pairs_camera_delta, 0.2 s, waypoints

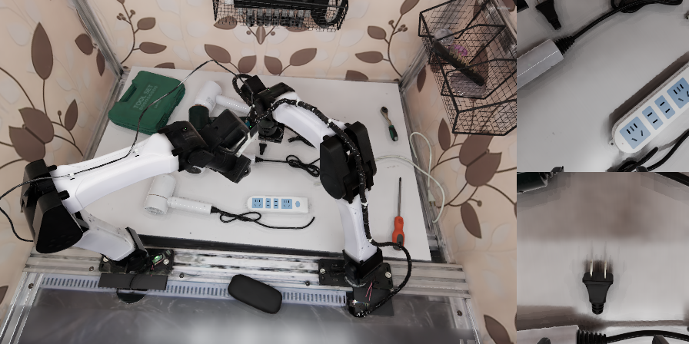R 22 -111 902, -3 24 97, 99 16 -1, 55. L -47 -11 753, 35 17 92, 78 50 -39, 40. Camera 833, 1 -47 -88

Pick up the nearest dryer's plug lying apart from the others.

R: position x=+0 y=+6 z=+0 rotation rx=-1.6 ry=+0.9 rz=-0.1 grip=-1 | L: position x=-1 y=+2 z=-4 rotation rx=-0.9 ry=-0.8 rz=-0.5 grip=-1
